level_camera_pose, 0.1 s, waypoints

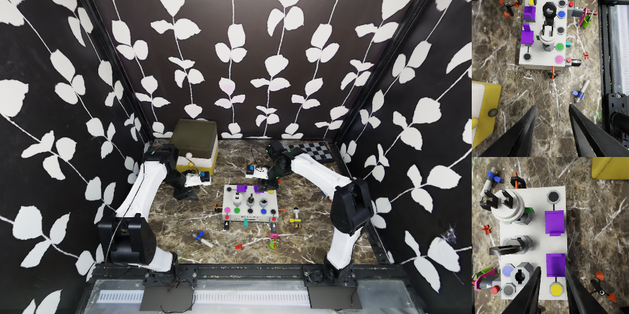R 117 750 447, -46 89 0, 6 4 100, 35. L -148 691 378, 50 86 2, 4 0 -100, 50. Camera 886, 1 77 63, 100 -1 0
R529688362454589500506504600035 L463673344550586502504500400050

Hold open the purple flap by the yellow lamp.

R529685363451587502505501600036 L463673344550587502504500400051
